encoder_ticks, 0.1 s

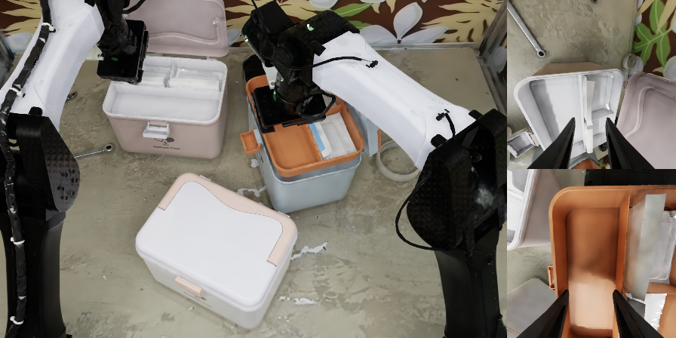R joints 33 122 118 -71 6 19, 398 -53 159, 26 4 -96, 24 -97 2, 60. L joints -11 131 134 -71 -1 -94, 515 210 174, 35 -4 -93, 93 -12 36, 42. Camera -98 16 789, 54 -2 -84, -3 -100 0
2429,3431,3385,1240,2119,2263,60,1925,3537,3570,1243,2041,979,42

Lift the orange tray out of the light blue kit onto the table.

2444,3452,3538,1123,2116,2271,96,1925,3537,3570,1243,2041,979,42
